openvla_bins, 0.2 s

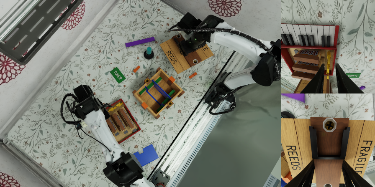R 230 -219 924, -4 8 100, 88 -48 7, 62. L -185 93 897, 0 19 98, -58 -80 15, 27. Camera 985, 0 -19 -98

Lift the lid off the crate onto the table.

131 127 144 128 128 129 133 128 128 128 128 128 128 76
